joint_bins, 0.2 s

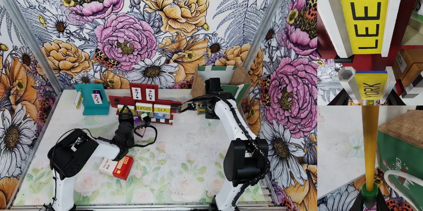R joints 2 101 90 -51 17 -82, 430 -335 180, 47 -27 -84, 86 -11 51, 18. L joints -39 117 52 64 -47 90, 456 97 152, 99 14 -1, -1 1 -100, 54. Camera -135 -58 885, 65 -1 -76, -1 -100 1

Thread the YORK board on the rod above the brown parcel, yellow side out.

128 128 128 128 128 128 10 128 128 128 128 128 128 117
